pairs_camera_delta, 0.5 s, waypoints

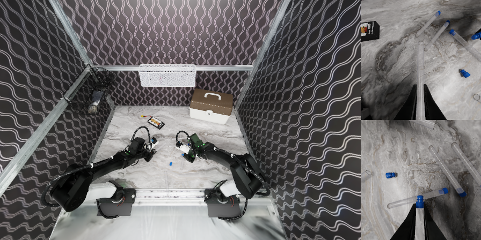R 34 239 882, -45 38 81, 44 -69 57, 14. L -178 215 892, 49 9 86, 70 55 -46, 13. Camera 891, 0 -63 -78

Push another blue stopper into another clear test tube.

R: position x=-50 y=-22 z=+10 rotation rx=+0.7 ry=-19.0 rz=-18.3 grip=-14 | L: position x=-6 y=+3 z=-13 rotation rx=+0.8 ry=+19.4 rz=+22.3 grip=-13
